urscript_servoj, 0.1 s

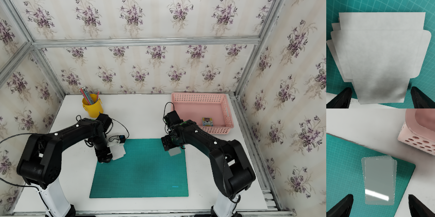R joints 26 101 69 -40 3 9, 341 -134 66, 30 10 -95, 31 -95 0, 78. L joints -16 108 69 -52 0 51, 312 214 22, -1 0 -100, -92 -39 1, 81. Camera -115 -77 881, 64 0 -76, -1 -100 0
servoj([0.4597, 1.7690, 1.1969, -0.7008, 0.0512, 0.1529]) # right
rq_move(26) # right
servoj([-0.2856, 1.8791, 1.2092, -0.9138, 0.0057, 0.8932]) # left
rq_move(17) # left

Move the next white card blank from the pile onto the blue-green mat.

servoj([0.4600, 1.8015, 1.1901, -0.6631, 0.0593, 0.1784]) # right
rq_move(23) # right
servoj([-0.2856, 1.8802, 1.2092, -0.9138, 0.0057, 0.8932]) # left
rq_move(36) # left
